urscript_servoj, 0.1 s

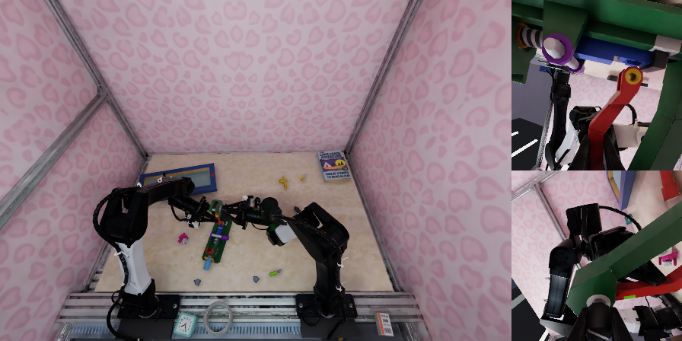R joints 36 109 39 70 -41 115, 296 48 160, 22 97 -1, -42 9 -90, 20. L joints -11 116 75 -64 65 -87, 289 95 103, -29 -87 -41, 95 -21 -23, 12. Camera -114 -80 884, 64 1 -77, 0 -100 -2
servoj([0.6267, 1.9019, 0.6723, 1.2256, -0.7126, 2.0039]) # right
rq_move(200) # right
servoj([-0.1899, 2.0281, 1.3081, -1.1143, 1.1293, -1.5194]) # left
rq_move(221) # left

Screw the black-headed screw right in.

servoj([0.6321, 1.9128, 0.6836, 1.2293, -0.7072, 1.9963]) # right
rq_move(209) # right
rq_move(255) # left
